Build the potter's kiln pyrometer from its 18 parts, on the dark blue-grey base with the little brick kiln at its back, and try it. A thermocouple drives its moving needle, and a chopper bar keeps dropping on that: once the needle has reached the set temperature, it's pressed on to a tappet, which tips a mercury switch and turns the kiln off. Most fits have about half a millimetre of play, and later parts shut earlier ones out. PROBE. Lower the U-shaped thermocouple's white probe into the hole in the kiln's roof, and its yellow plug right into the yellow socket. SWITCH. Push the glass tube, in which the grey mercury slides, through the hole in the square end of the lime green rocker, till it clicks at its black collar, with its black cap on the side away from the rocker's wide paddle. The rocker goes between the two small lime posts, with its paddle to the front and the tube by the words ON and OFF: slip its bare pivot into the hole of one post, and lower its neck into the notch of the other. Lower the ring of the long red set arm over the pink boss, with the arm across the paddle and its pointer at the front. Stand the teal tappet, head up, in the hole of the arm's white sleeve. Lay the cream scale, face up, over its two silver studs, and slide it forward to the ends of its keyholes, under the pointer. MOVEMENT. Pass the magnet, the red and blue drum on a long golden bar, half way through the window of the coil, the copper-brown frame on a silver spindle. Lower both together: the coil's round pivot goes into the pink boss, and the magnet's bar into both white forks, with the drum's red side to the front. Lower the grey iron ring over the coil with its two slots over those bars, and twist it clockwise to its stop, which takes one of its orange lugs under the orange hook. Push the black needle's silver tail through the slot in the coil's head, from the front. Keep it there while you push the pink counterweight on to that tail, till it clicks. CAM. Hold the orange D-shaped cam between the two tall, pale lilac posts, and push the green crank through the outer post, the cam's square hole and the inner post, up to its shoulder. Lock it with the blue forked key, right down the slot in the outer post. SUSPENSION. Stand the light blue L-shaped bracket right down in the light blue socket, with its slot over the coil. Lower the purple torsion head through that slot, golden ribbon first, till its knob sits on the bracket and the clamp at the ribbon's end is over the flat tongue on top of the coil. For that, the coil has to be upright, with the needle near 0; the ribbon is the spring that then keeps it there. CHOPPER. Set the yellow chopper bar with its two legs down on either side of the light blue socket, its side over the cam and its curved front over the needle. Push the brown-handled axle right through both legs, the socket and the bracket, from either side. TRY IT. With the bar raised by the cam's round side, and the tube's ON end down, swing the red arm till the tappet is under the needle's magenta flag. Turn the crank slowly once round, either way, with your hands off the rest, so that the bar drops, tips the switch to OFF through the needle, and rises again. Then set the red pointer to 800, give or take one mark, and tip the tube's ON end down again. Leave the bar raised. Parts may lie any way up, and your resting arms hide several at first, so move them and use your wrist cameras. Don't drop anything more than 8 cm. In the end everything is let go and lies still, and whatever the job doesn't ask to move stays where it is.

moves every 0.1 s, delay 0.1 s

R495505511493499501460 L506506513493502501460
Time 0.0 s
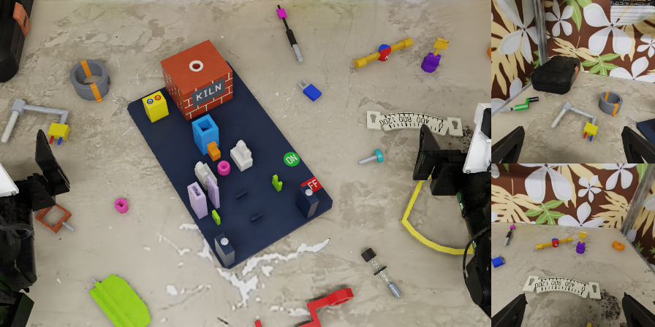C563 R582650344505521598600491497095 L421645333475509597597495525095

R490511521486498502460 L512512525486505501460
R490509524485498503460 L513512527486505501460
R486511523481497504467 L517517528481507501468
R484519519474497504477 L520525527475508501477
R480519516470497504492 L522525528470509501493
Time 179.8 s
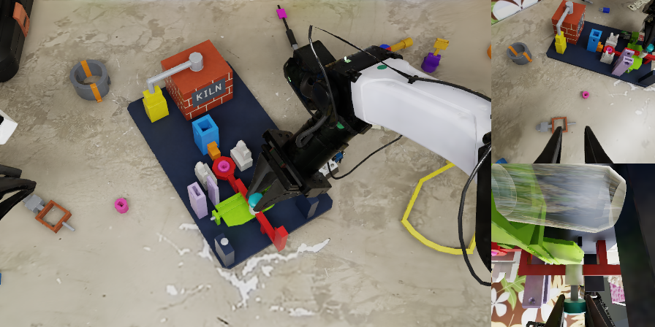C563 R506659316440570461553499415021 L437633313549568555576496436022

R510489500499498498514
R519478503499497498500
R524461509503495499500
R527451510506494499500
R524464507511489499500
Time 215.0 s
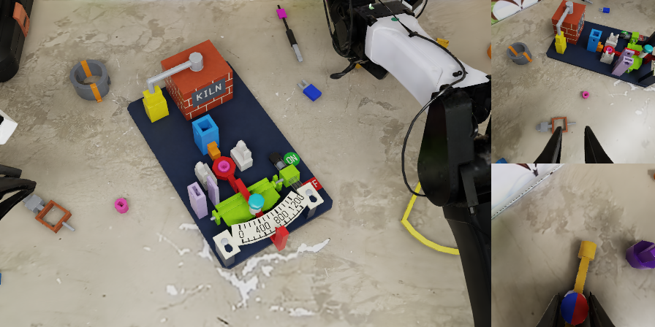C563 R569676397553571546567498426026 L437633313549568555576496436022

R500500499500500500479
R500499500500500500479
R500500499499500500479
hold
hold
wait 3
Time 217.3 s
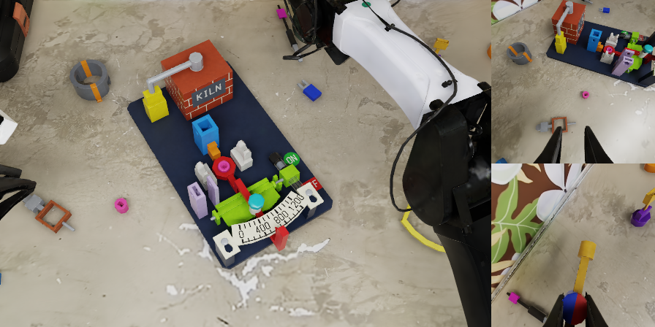C563 R546655393546567558556529422022 L437633313549568555576496436022

R455441486525503516490
R462444488524502515490
R479453494519503511490
R479456491515501509490
R475458486512498507490
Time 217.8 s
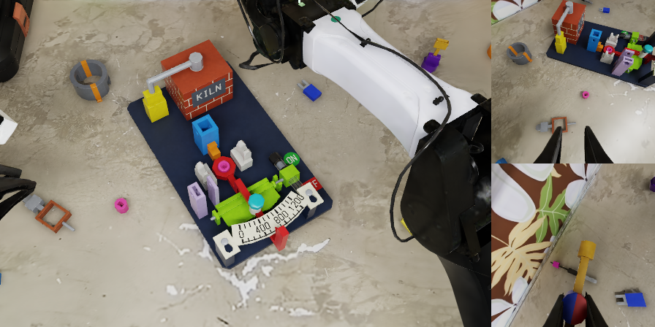C563 R529646387536562570551550430022 L437633313549568555576496436022

R468457479511495506490
R472457481510495505490
R472457480509493504490
R473459479507491502490
R471462475505489500490
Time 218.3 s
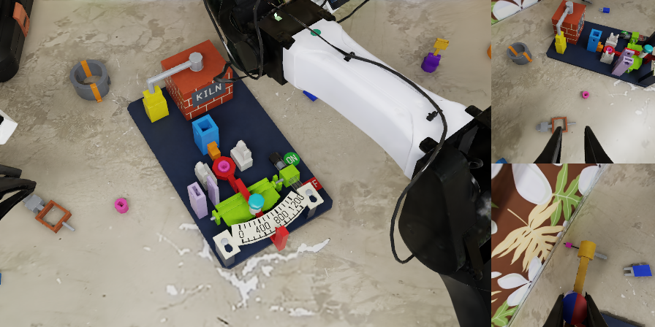C563 R518641381528561574555554436022 L437633313549568555576496436022

R475464479505490501490
R473466475504488500490
R473468473503487498490
R469468470502485498490
R465467466501482497490
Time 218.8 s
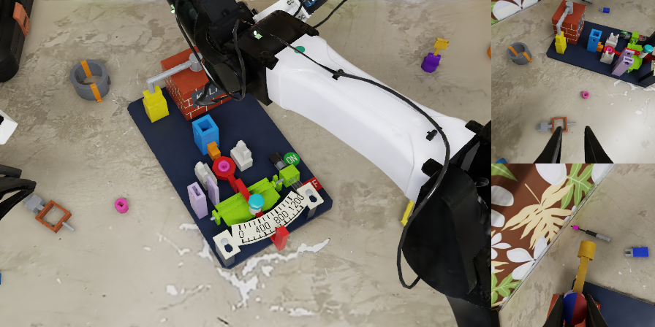C563 R509638373521561577564551442022 L437633313549568555576496436022

R466469462500480495490
R475472467500483495490
R477474467500482493490
R477475466499481492490
R483477471500484494490
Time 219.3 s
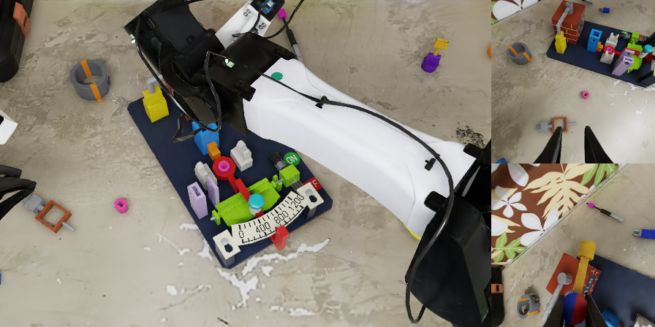C563 R495635361508562578581542458022 L437633313549568555576496436022

R481477467500482493490
R480477464500480491490
R477477460500477490490
R474477457500476490490
R476479457500475490490
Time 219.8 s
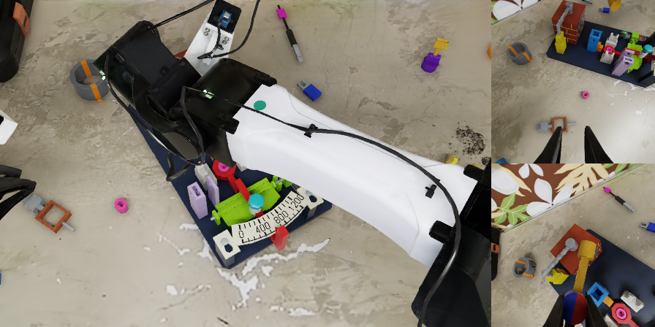C563 R486634349499565576594528478022 L437633313549568555576496436022

R478480458500475490490
R480482458501475490490
R479483458501475491490
R478485457502475492490
R477486458503475493490
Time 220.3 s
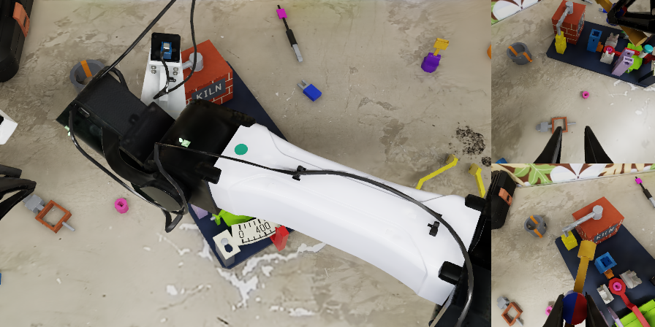C563 R477635334487569571599511507022 L437633313549568555576496436022

R478491459504475494490
R476493461504475496490
R482488473504482500490
R483493479505486504490
R484500483505488506490
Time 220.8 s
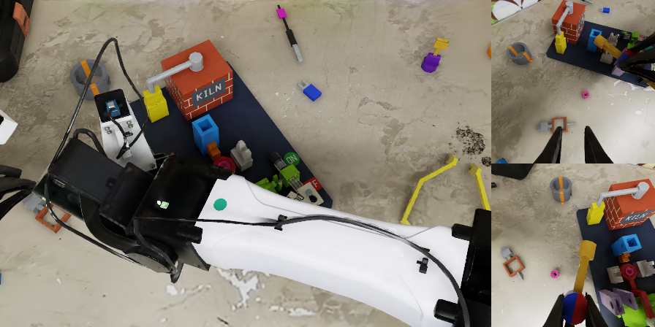C563 R470641320478573565594497535022 L437633313549568555576496436022

R483509482505489506490
R484514487504492507490
R487515492504495509490
R491521497503498510490
R492513499503499509490
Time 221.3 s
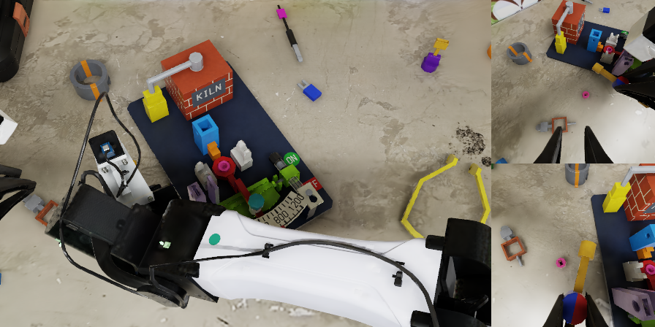C563 R469654315474573564590494544022 L437633313549568555576496436022

R493515499503499509490
R494517500503499508490
R498523498502499507490
R498522499502499506490
R496511500502499506490
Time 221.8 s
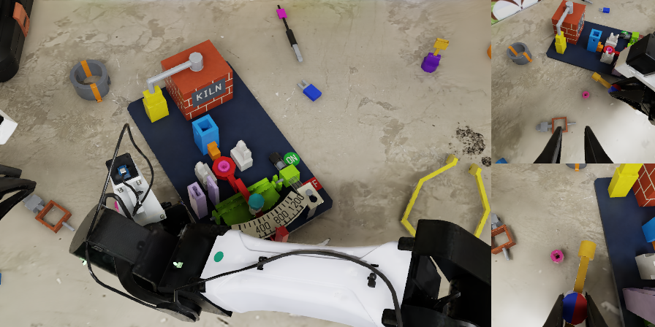C563 R470665314472572564590496544022 L437633313549568555576496436022

R495505501502500506490
R496503501502500505490
R498505501501500504490
R500508500
R501508500500500502490
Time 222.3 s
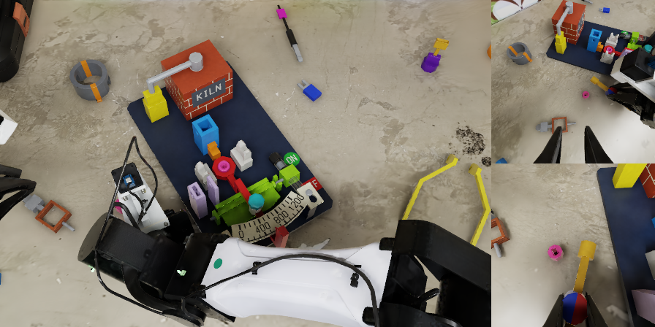C563 R470669314471571564590497544022 L437633313549568555576496436022

R501507500
R500506500
R500506499501500502490
R499504499
hold
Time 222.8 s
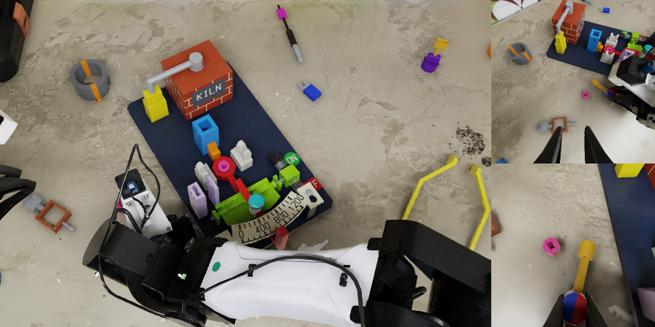C563 R471672314472572564590496544022 L437633313549568555576496436022

R499498501501500503490
R499496501501500503490
R499496500501500503490
R499496500501500503490
R499496500
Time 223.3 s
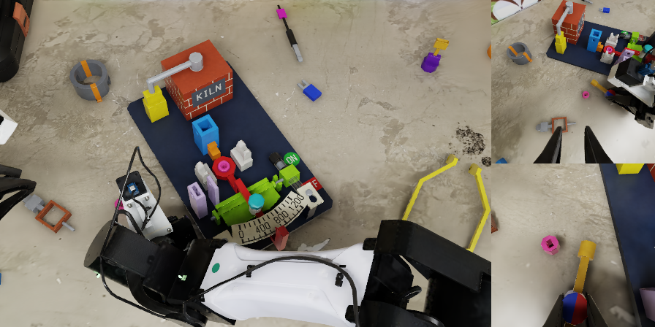C563 R471674313472572564590496544022 L437633313549568555576496436022

R499494501
R498493501
R499494500
R499494500
R500495500
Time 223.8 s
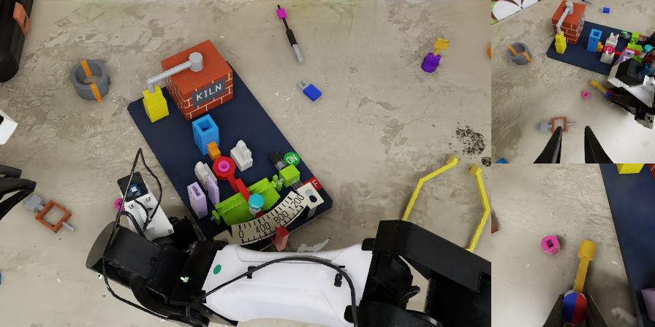C563 R471674313471571564590497544022 L437633313549568555576496436022

R500495500
R500494500
R499495500
R500496500
hold
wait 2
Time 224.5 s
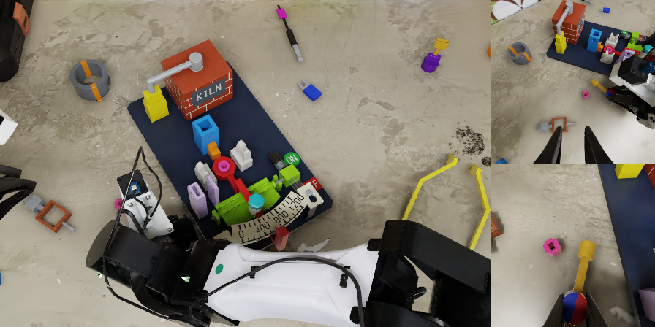C563 R471673314470571564590498544022 L437633313549568555576496436022

hold
R500503500499501500490
R500506501498502502490
R500508502498502502490
R500510502498502502490
R499512501498501501490
R499515500
R499514500
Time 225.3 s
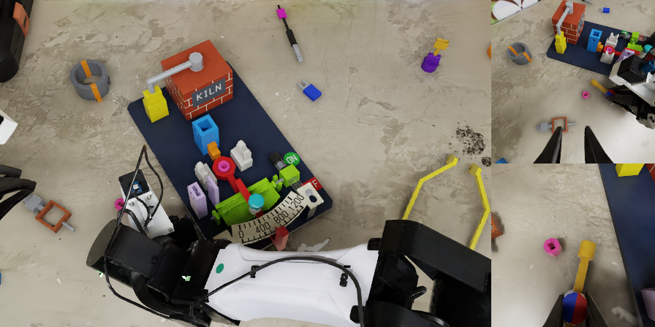C563 R470673313469571563590500544022 L437633313549568555576496436022

R500514500
R500514500
R501514500
R501514500
R501514500
R501514500
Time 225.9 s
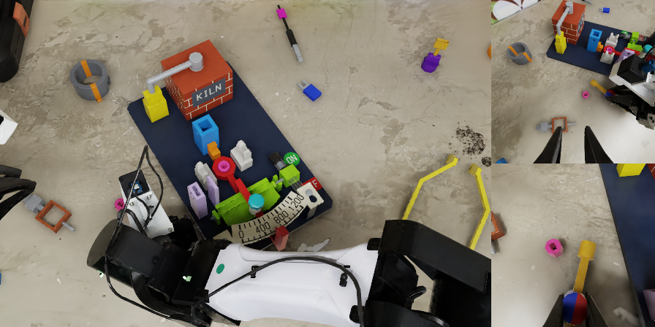C563 R470673313469571563590501544022 L437633313549568555576496436022

R501513500
R501510500
R501504500
R501503500
R501503500
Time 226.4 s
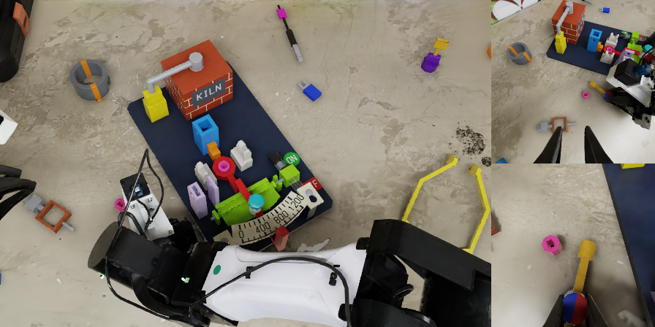C563 R470676314469571563590501543022 L437633313549568555576496436022

R501503500
R501503500
R501503500
R501503500
R501503500
R502503500
R502503500
R500500500500500500490
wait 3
R499496501501500501532 L485499501500493500500
R497492502502500502532 L469499503500487500500
R497491502502500502526 L469499503500487500500
R505485491500501500500 L470500501500488500500
R513481481499502497500 L471500499500488500500
R504474486491504495500 L477500499500490500500
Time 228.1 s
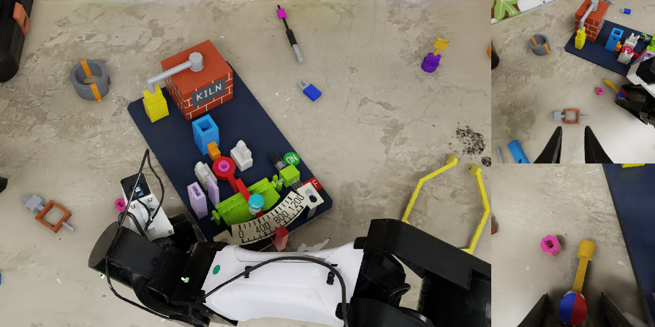C563 R470676314470571563591501542052 L427633314541568561585496448022

R493466493484506494500 L488500499500495500500
R483460503479508495500
R484465506477509495500
R506482502474509489500
R521492496473510485500
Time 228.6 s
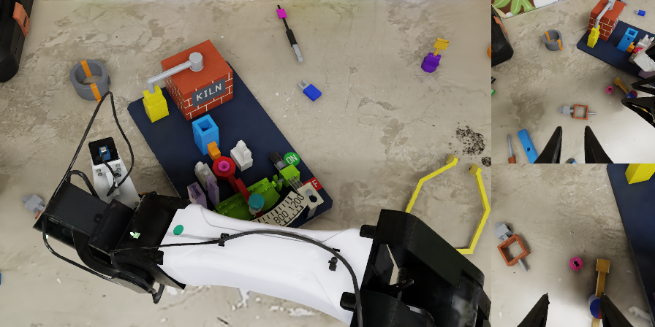C563 R461664316475582552594506535052 L422633313536568564589496454022

R530494489474510484500
R532491484476509485500
R530491482481506488500
R523495485487504491500
R516499489492502494500
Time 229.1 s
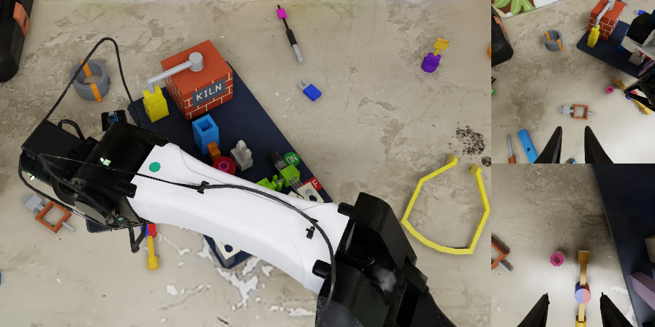C563 R467662317493595530597500522052 L422633313536568564589496454022

R508500494496501497500
R503499498
R500497501
R499498503
R499497502
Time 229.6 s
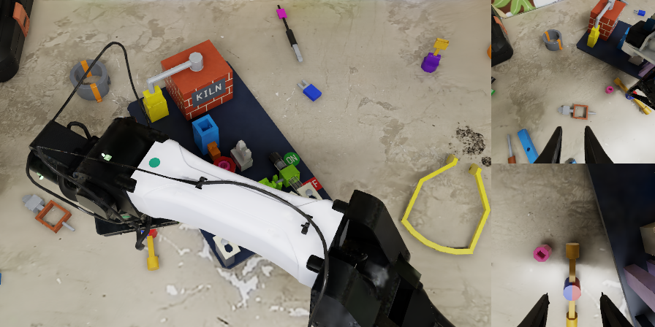C563 R470665315498597525598497521052 L422633313537568564589496454022

R498494501
R498491500
R498490499
R498490499
R498490499
R498490499
R498491500
R498491500
R499491501
R499491501
R499491501
R499491501
R499491501
R499492501
R499492501
R499495501
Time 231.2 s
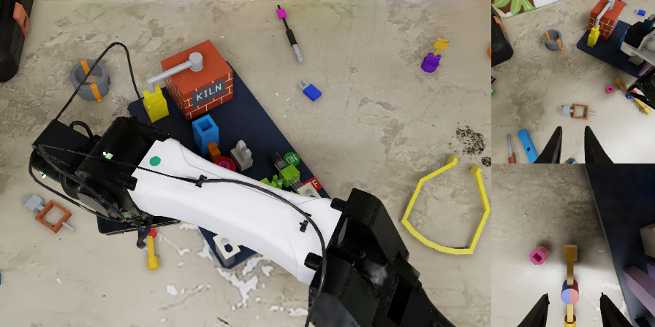C563 R470666316499597525598496520052 L422633313536568564589496454022

hold
hold
R500502500
R500502500
R500502500
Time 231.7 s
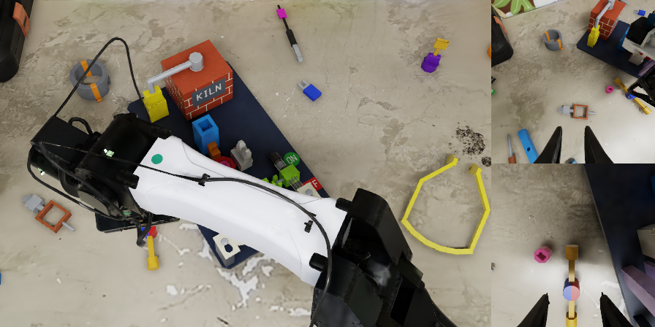C563 R470664316497597526598498520052 L422633313536568564589496454022

R501504499
R501505499
R501505500
R502505499
R501518502500501498482
R500530505501502498482
R501532505501502497489
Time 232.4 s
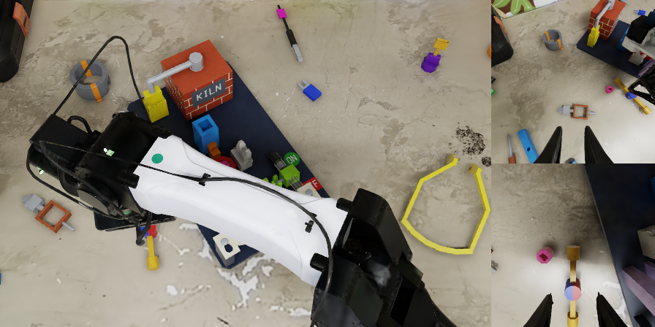C563 R470664316496597526598498520040 L422633313536568564589496454022

R500535506501500497500
R499534507
R500536506500499497500
R503537504498499496500
R505536504498500495500
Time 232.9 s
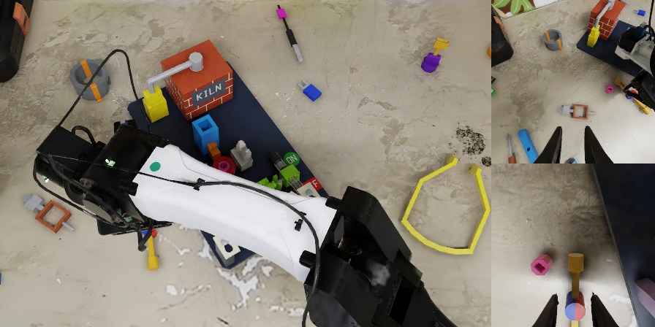C563 R469670317496596527598498521035 L422633313536568564589496454022

R506534502498500495500
R506531500498500495500
R504521499498501497500
R501513500498502499500
R501512500
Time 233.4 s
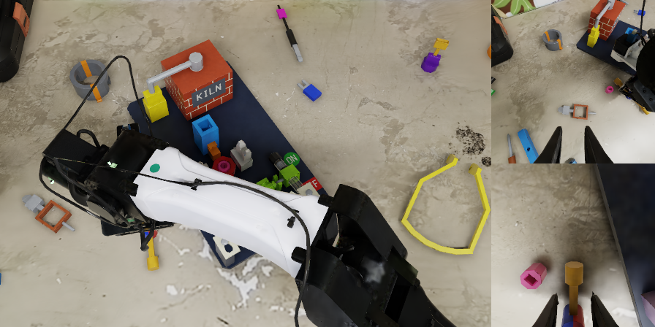C563 R469674319497596527598497521035 L422633313536568564588496454022

R501512500
R501512500
R501512500
R501512500
R500512500
R500512500
R501511499
R501507498
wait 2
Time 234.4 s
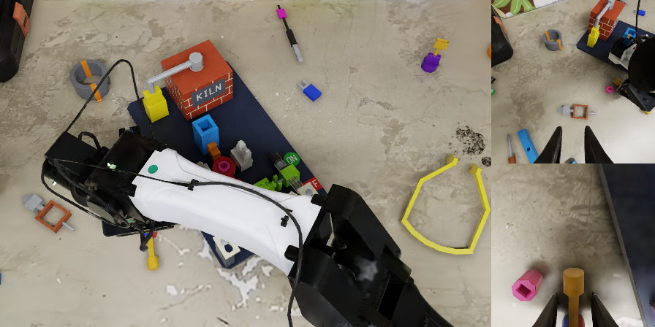C563 R469677319498597525598497520035 L422633313536568564588496454022

hold
R501502499500500500466
R502504500499500499466
R502504500499500499483
R503504499499500499484
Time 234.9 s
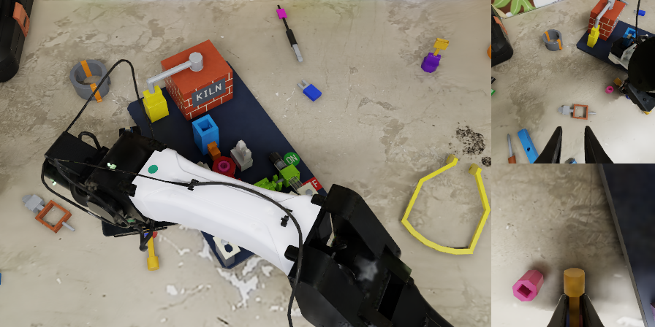C563 R469677319498597525598497519017 L422633313537568564588496454022

R502504500500500499484
R502504500
R502504499
R503504499
R503504499
R503504499
R505507497499499497516 L502505501494496497539
R507510495499499495516 L503510502489491494539
R508497491499499495514 L504515503484487492521
R507484487499499495500 L503517504481483492500
R506469488500500497500 L501516503481482493500
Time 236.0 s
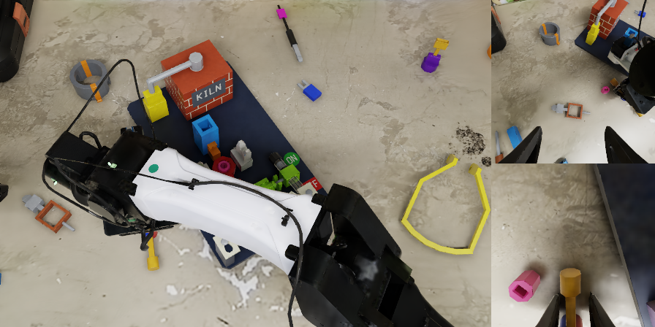C563 R470677319499597525598496519031 L424636313538571560590487459061

R504454488502500499500 L499513503482481495500
R499448490504499503500 L497509504485483497500
R496441494507499508500 L497507505486483498500
R493432498509499512500 L497508505487483498500
R492429501511499515500 L497507504488484499500
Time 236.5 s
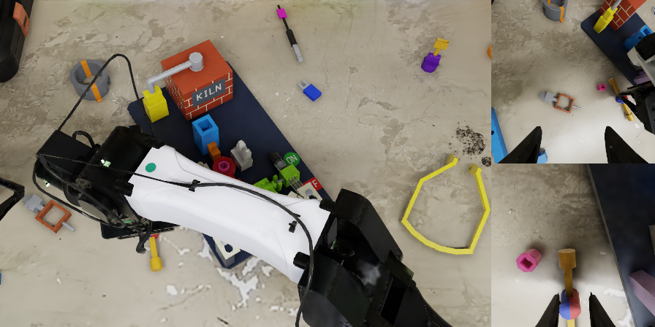C563 R471671316502597524598494519031 L426641313535578551593473477061

R497430507509499517500 L497508504488483500500
R506435509506498516500 L497507504488483500500
R509440512503498516500 L497507504488483501500
R517447517500498516500 L497507504488482501500
R525453520498498515500 L497508504488482502500
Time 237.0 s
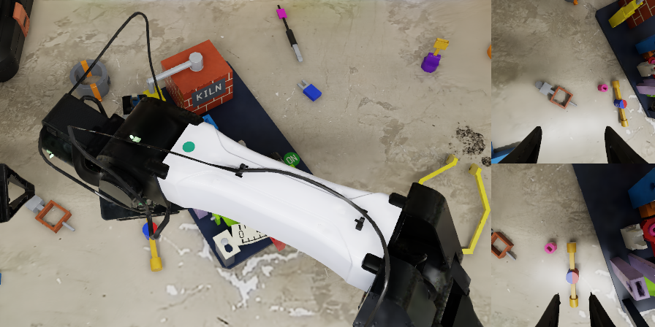C563 R473652317487595528598508519031 L428645313530585544594467499061

R527460517497497514500 L497507504489482502500
R528463515497496514500 L497507503489482503500
R528465512497495515500 L497507503489481504500
R528466511498495515500 L497507503490481504500
R529466511498495516500 L496507504490481505500
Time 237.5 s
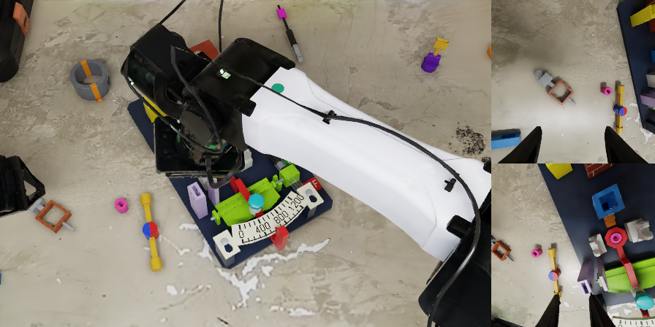C563 R488646325478596519597520514031 L430649313524590536592467520061

R530466510499495517500 L496507503491480505500
R529468508499495516500 L496506504491480506500
R530469506500495517500 L496506503492480507500
R530469505501495518500 L496506504492480508500
R531470502501495518500 L495506503493480508500
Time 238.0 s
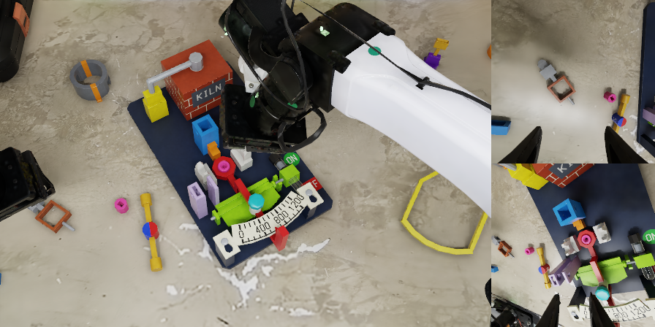C563 R504643331466593511594533508031 L432652314517594529587472540061

R531469501503496519500 L495507503493479508500
R531468499504496520500 L495506503494479509500
R530469497505496520500 L495506503495480510500
R530468496507496521500 L495505504496479511500
R530468495509496521500 L495506504496478511500
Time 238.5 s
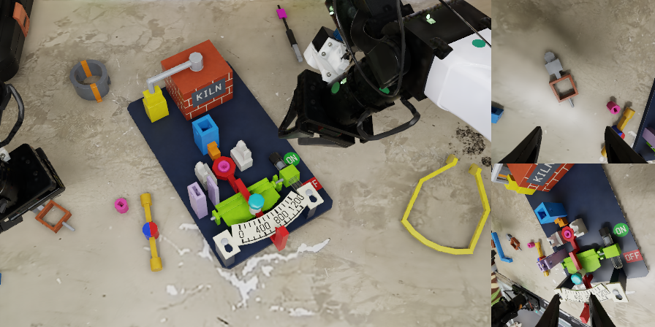C563 R520640332453588507588547502031 L434655314508597524579479557061

R528470493509496520500 L495505505497479511500
R523471494510498517500 L494505505498479512500
R517473494509499514500 L493504504500480512500
R512476494509499511500 L493504504500481512500
R509477496509499509500 L492503504501483512500
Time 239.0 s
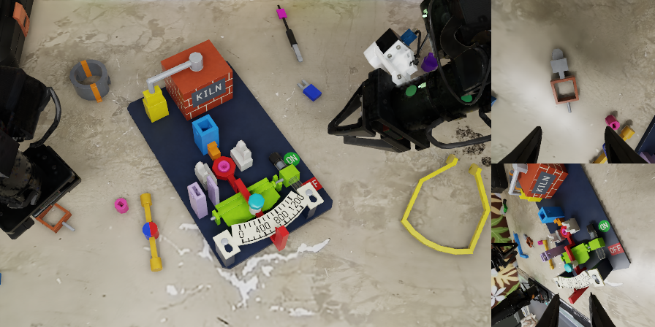C563 R535637331438578512578562497031 L436658315495598520566488575061

R504479497508498507500 L492501505501487510500
R499481498508497505500 L491502505501491509500
R496482498508496504500 L491503505501493508500
R495482497508496504500 L492506505501495508500
R495482498508496504500 L492508504500496508500
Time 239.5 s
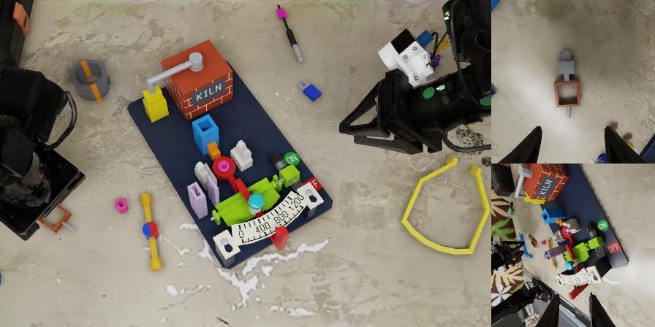C563 R538636331436575513576565496031 L436660315489598519557491581061

R495483497507497503500 L492509503500496508500
R496484498507497503500 L492511501499496508500
R497490499505498502500 L492509499499497508500
R499496500 L492507498499498507500
L492505497499498507500
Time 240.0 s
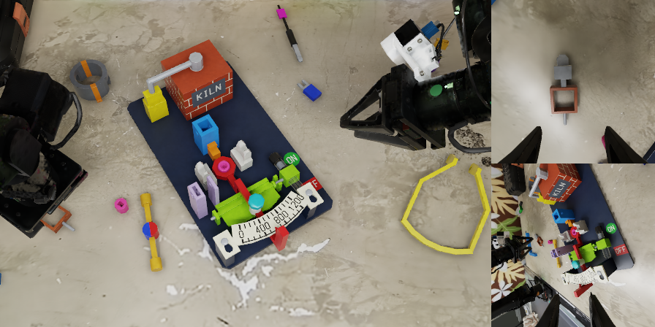C563 R537631330433572517573568503031 L435662317487597519555490583061

R500503500 L492504497499498507500
R500502500 L492504497498498507500
L492504497498499507500
L493504497498499506500
L495502497499499505500
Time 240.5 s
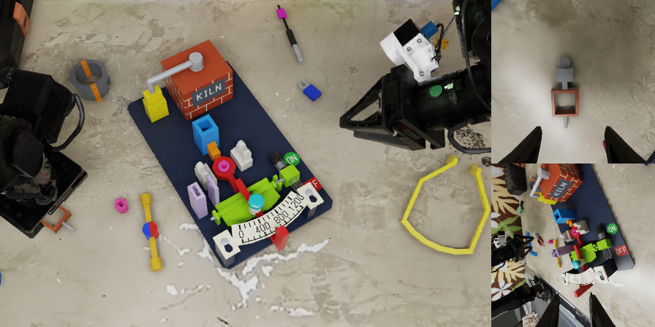C563 R536631330432572517573568503031 L435663317485597519554492584061

L497501497499499503500
L498501497
L499501498
hold
hold
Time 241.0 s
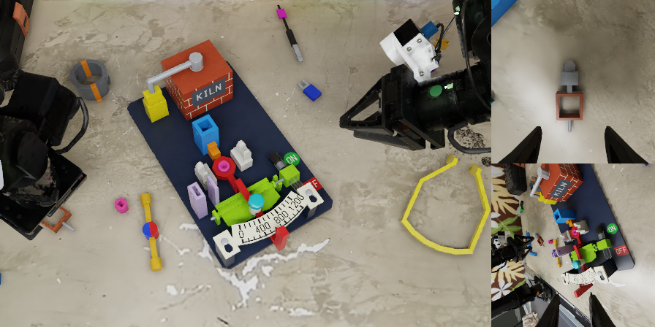C563 R536631330432572517573568503031 L434664317481596519554494584061

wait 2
L496508504501501500500
L492515507503501501500
L493514508503502501500
L494513511503501500500
L496511513504502499500
